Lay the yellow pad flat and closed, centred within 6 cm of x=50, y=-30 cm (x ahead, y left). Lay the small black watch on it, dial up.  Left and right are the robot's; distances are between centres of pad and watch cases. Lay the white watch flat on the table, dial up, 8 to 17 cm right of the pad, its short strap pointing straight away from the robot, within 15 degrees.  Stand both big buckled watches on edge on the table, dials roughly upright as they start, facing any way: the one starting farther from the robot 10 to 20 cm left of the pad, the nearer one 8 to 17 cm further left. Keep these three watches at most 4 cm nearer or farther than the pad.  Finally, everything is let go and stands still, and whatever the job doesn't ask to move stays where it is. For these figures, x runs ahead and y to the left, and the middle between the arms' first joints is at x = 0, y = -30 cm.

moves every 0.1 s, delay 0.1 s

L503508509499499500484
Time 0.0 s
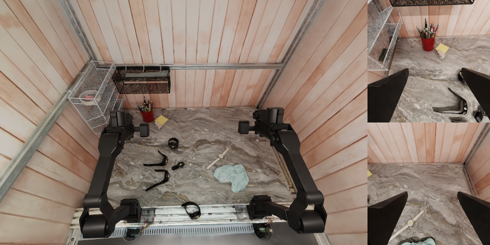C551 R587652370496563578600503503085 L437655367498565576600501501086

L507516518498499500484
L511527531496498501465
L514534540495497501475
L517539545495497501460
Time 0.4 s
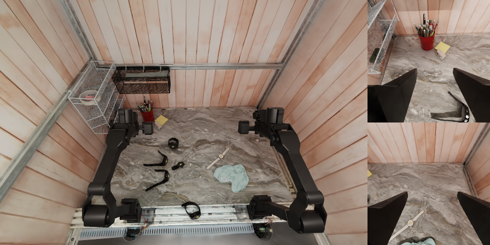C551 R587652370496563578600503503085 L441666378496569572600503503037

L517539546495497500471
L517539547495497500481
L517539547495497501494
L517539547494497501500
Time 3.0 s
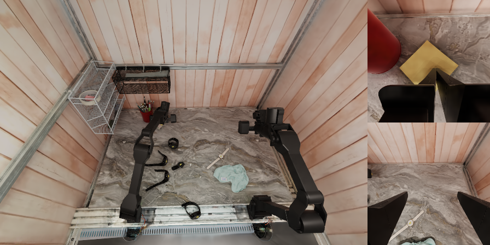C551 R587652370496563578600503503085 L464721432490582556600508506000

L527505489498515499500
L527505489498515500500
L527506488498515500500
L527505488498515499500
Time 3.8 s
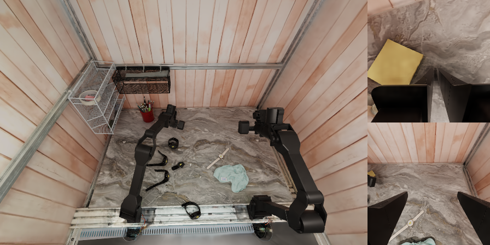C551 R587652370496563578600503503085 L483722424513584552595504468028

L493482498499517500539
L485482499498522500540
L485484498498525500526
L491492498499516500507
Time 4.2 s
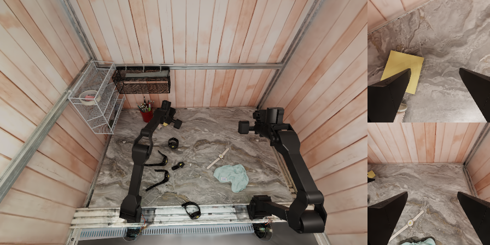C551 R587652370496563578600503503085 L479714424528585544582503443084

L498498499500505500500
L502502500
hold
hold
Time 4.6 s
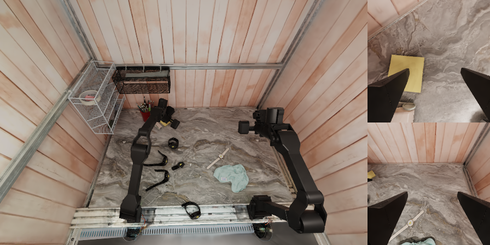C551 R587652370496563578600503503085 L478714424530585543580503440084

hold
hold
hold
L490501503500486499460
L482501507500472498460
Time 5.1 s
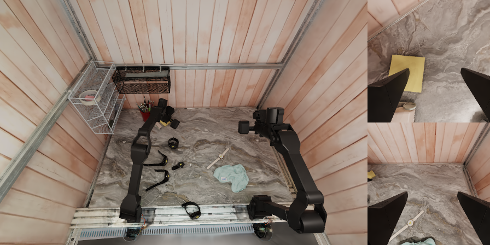C551 R587652370496563578600503503085 L477714424528585544582502443071

L474500510501461498460
L472498511501459498460
L474501510501461498473
L476502510501463498487
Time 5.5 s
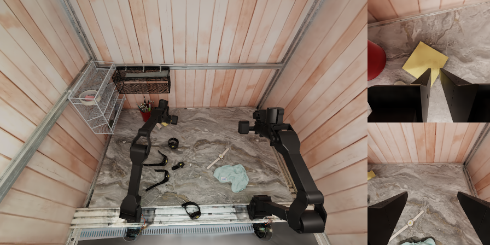C551 R587652370496563578600503503085 L467714428501584554600501496000

L486508510501477500500
L494513510500490500500
L500514507
L500513504
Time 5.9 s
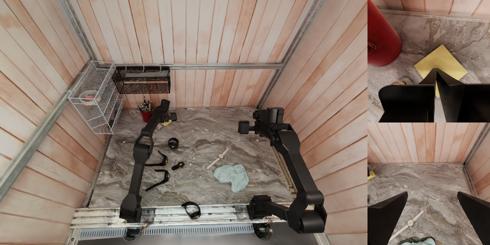C551 R587652370496563578600503503085 L463719431489584553599502516000

L500511501
L500510501
L500507500
L500504500
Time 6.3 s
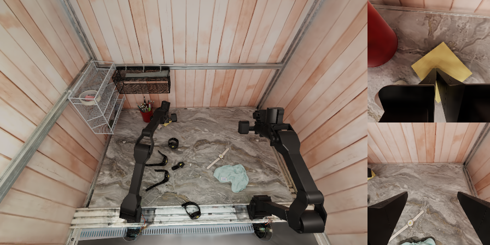C551 R587652370496563578600503503085 L463721432490584554599502516000

L500504499
L500503499
L500503499
L500504499
L500504499
L500503499
L500503499
L505503496500506501500
L510503492499513501500
L513503490499516501500
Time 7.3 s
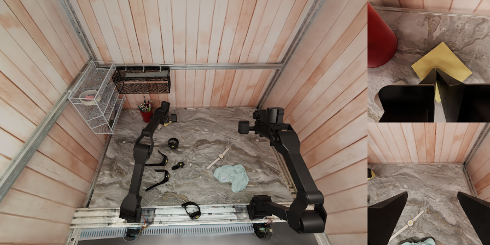C551 R587652370496563578600503503085 L463721432491583555599502513000

L516503490499517500500
L515504490499516501500
L516504489499517501500
L516504489498517501500
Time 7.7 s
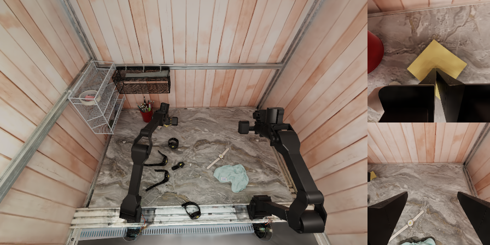C551 R587652370496563578600503503085 L469721428504583555599503488000

L515503489498517501500
L516503489499516500500
L515504489499516500500
L509504493499510500500
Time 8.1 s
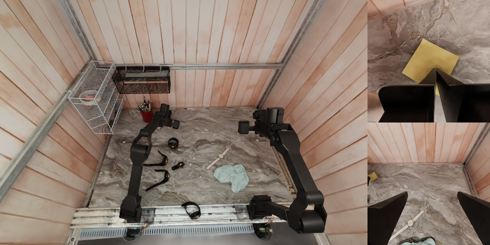C551 R587652370496563578600503503085 L474721424516584552594503466000

L505503496499504500500
L502503497
L502503498
L502504498
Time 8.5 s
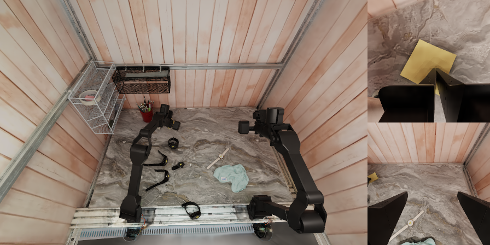C551 R587652370496563578600503503085 L475721424518584551593503463000

L501503498
L501503498
L501503498
L501504498
L502503498
L507503494499506500500
L512503491499511501500
L512500490499512501533
L510495492499509500533
L502488496500513500540
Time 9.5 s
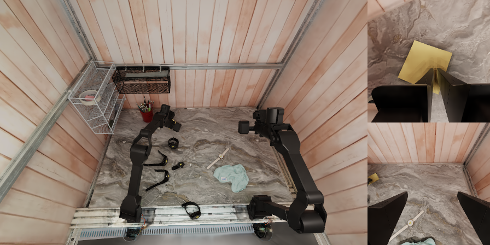C551 R587652370496563578600503503085 L479721421524585547587503451028

L496483500500518501538
L490479503501523501540
L489481504501526501527
L493489502501517500507
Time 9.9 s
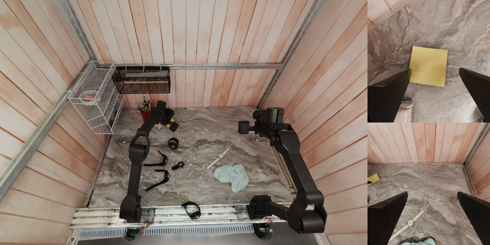C551 R587652370496563578600503503085 L477715421537585537569502427085

L498495501501506500500
hold
L501497501
L500497501
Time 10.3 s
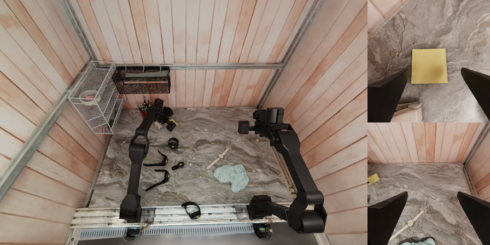C551 R587652370496563578600503503085 L476715421539585535564502424085

L499497501
hold
hold
hold
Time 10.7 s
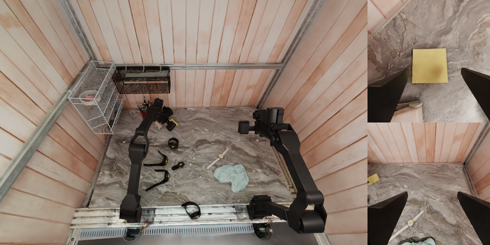C551 R587652370496563578600503503085 L476714421539585535565502424085

hold
L502509506501500499500
L503521512502500498500
L503523511
L502520508501500498500
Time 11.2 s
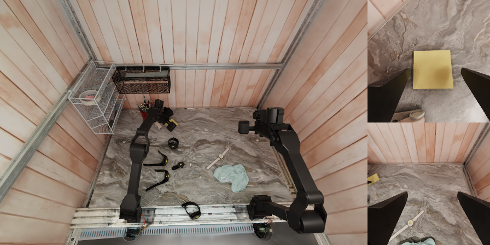C551 R587652370496563578600503503085 L477721424540584537564503424085

L501510504
L500504502
L500501500499500500467
L500500500499500500467
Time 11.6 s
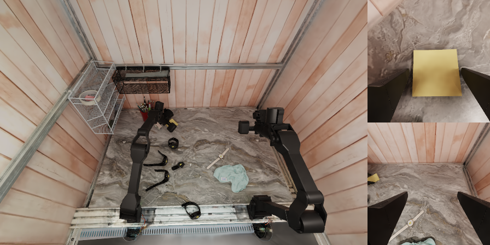C551 R587652370496563578600503503085 L477723425541583538565502424073

L500500499500500500480
L500501499500500500482
L500501500500500500482
L500500500500500500482
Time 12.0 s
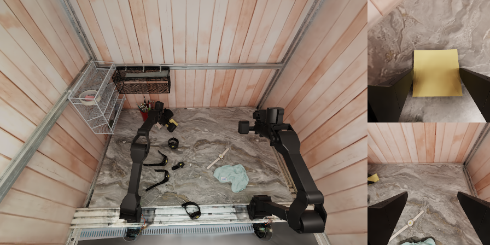C551 R587652370496563578600503503085 L477723425541583537565502424070

L503493498
L506487495
L506484494
L505484495
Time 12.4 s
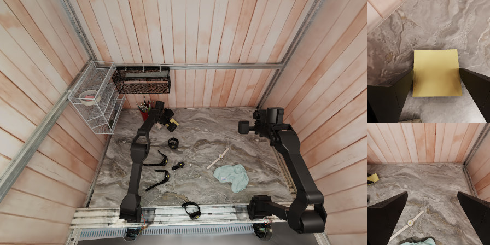C551 R587652370496563578600503503085 L479719424542583537564502424070

L502492497
L501497499
hold
hold
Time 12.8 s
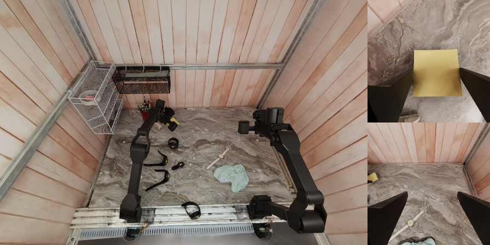C551 R587652370496563578600503503085 L480717423541583537565502424070

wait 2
L509500493
L518501486
L533503475
L540502468499499500490
L545502464
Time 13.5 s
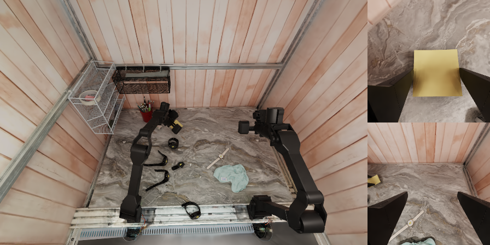C551 R587652370496563578600503503085 L491717414541583537565502424070

L547502463
L543502465
L540502468500499499490
L527505478
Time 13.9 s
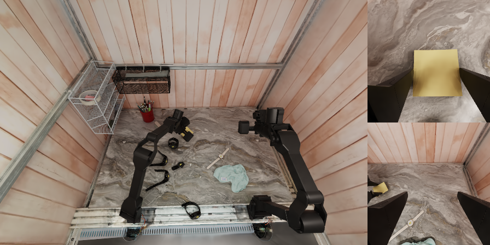C551 R587652370496563578600503503085 L508718400540584537565502424070

L515508488
L505511496
L503513498
L501509499500500500517
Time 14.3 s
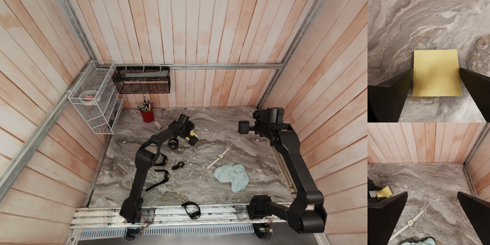C551 R587652370496563578600503503085 L512722397541583538566502425070

L500504499500500500517
L500500500500500500515
hold
hold
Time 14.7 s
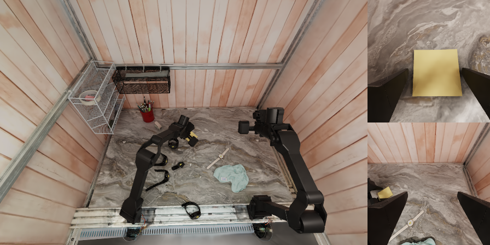C551 R587652370496563578600503503085 L512723397541583538566502425086

hold
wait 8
L497487498
L495475496
L484467488498511503483
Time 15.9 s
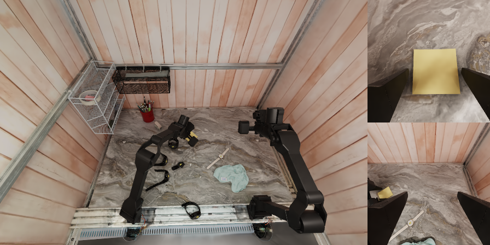C551 R587652370496563578600503503085 L511719396540583537566502425086

L473466482495522506483
L459471474491534510473
L452474469490541513486
L450483468491543514488
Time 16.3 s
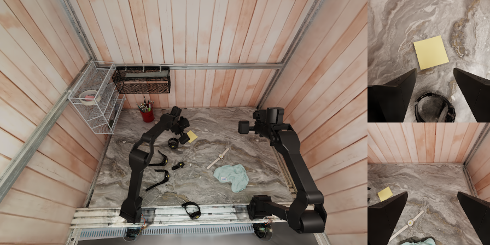C551 R587652370496563578600503503085 L497706387541591510529497404038

L451492469492541514509
L464499477494531511500
L474501485497523509500
L488502493499511504500
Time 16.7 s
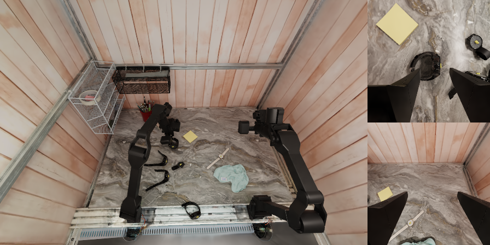C551 R587652370496563578600503503085 L481703377526595486485489402046

L496501498499504501500
hold
hold
hold
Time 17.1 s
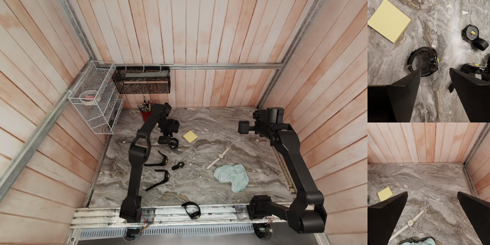C551 R587652370496563578600503503085 L480704377524596484481488403046

hold
hold
L503510498500498500500
L507521497500497500500
L509528497500496500500
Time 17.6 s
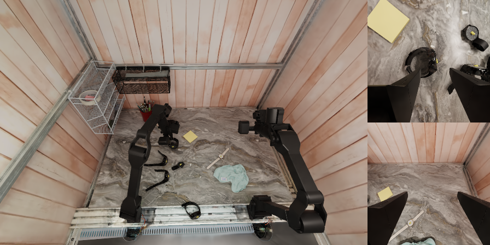C551 R587652370496563578600503503085 L481708376524596484483488402046

L509527498500496499500
L507521498500497499500
L505516498
L503508499501499500460
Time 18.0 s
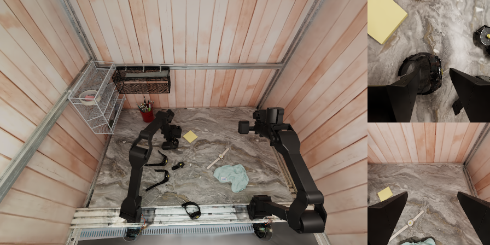C551 R587652370496563578600503503085 L484717375526595485486488402046

L501502500501500500460
L500500500500500500468
L500499501500500500486
L499500501500500500486
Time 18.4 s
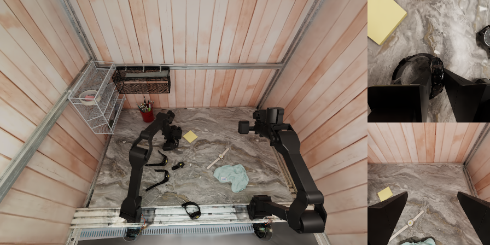C551 R587652370496563578600503503085 L485717375526596486487489401014

L499500500500500500486
L500493500
L500486500
L500483500
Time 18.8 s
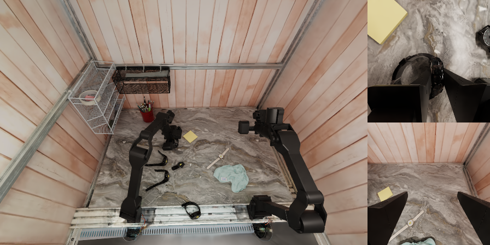C551 R587652370496563578600503503085 L484715375526596486487489401014

L500485499
L500491500
L501497500
hold
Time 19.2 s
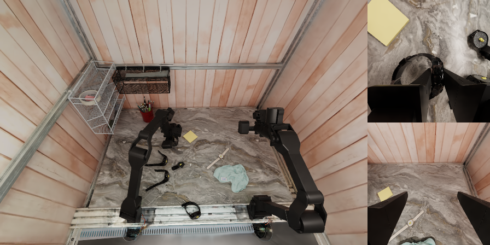C551 R587652370496563578600503503085 L484711375526596486487489401014

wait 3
L496500508498490500490
L493500516497480500490
L488500527495466498490
L485501533494458497490
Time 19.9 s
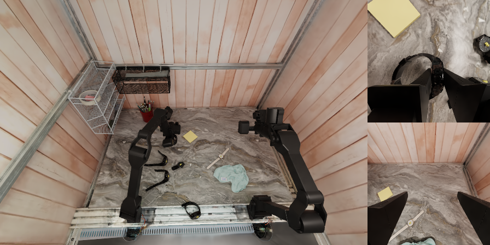C551 R587652370496563578600503503085 L482711380529595489512485402014

L484501537494454496490
L485500537494455496490
L490504527496468497490
L494507516498480498490
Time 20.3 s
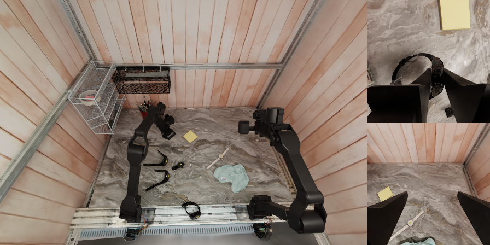C551 R587652370496563578600503503085 L476712394535594502565478427014

L498512507499491499490
L499515504499496499490
L499510502500499500523
L500504500500500500523
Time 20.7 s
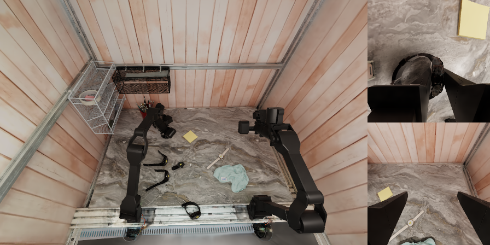C551 R587652370496563578600503503085 L475717396535594504570477432015

L500500500500500500520
hold
hold
hold
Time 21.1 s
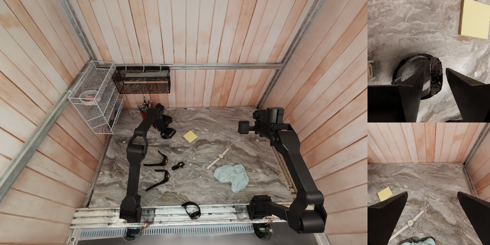C551 R587652370496563578600503503085 L475717396535594505570477432034

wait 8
R498504499498502500500 L495489499
R496508498497503501500 L491477498
R494513498495506501491 L491468491500501500505
R493518497493507501491 L494466485500502501505
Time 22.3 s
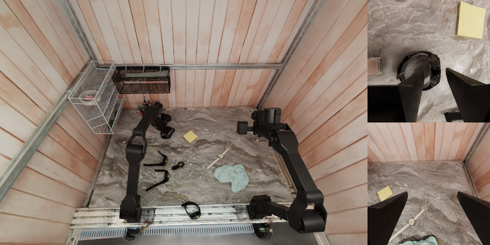C551 R586655369498566575600504499079 L473709395535594504570477432036

R491522496491509502490 L506474466498505502511
R490525495490510502500 L517481450497507502508
R487528495489511502485 L523492441497508503505
R487529495489512503500 L522498441498508503500
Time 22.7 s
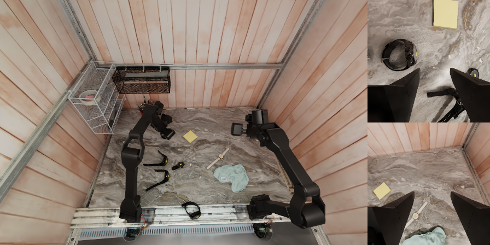C551 R581664367506575565599505485064 L478701377533594498564476427048

R486529494489512503486 L522502440498508504500
R486530494488512503500 L523503440498509504500
R487529494488512503494 L523503439498509504500
R486530494489512504507 L522504440498508503500
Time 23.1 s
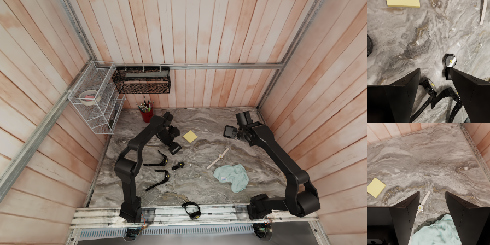C551 R576676364513586550595504468051 L487701353527596492556478420048

R486530494489512505500 L522504439497508503500
R486530494489512505500 L523503439497508503500
R486529494489512505500 L523502439498509504500
R485529494489512506500 L522503439498509504500
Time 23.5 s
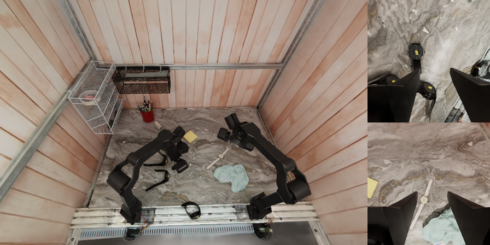C551 R570688362515593534587504451051 L496702329521597486547477415048

R485528494490512507500 L522503439498508504500
R485528494490512507500 L523502439498508503500
R487526495491511506500 L522502439498508503500
R487525495491510506500 L522502439497509503500
